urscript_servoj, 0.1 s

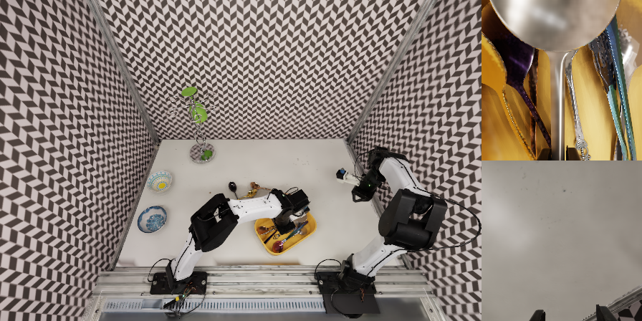R joints -20 98 79 -70 0 -70, 294 -409 116, 0 -1 -100, 77 -64 1, 34. L joints -64 121 92 -49 0 5, 201 -96 42, 8 -18 -98, -93 -38 0, 9. Camera -120 73 871, 63 0 -78, 0 -100 -1
servoj([-0.3434, 1.7074, 1.3825, -1.2275, -0.0067, -1.2239]) # right
rq_move(163) # right
servoj([-1.1103, 2.1200, 1.6063, -0.8576, 0.0072, 0.0836]) # left
rq_move(232) # left

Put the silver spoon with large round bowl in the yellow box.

rq_move(161) # right
servoj([-1.1087, 2.1205, 1.6049, -0.8919, 0.0068, 0.0849]) # left
rq_move(194) # left
